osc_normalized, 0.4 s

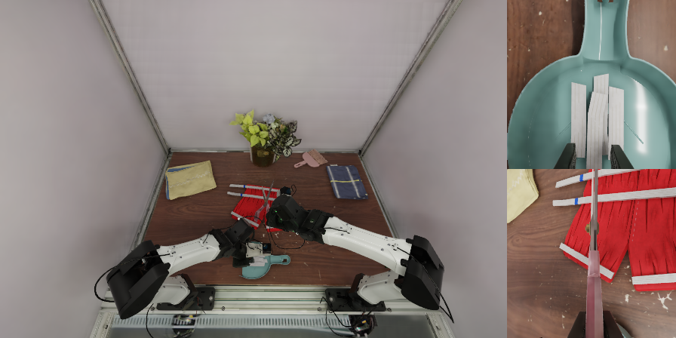R 259 0 163, 52 41 -75, 0 -88 -48, 9. L 140 70 36, 1 -46 -89, -100 -1 -1, 24. Camera -98 64 895, 63 0 -78, 0 -100 0

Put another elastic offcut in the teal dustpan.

[0.000, 0.000, 0.000, 0.000, -0.001, -0.004, 1.00, 0.119, 0.085, 0.269, -0.027, 0.020, -0.040, 0.49]
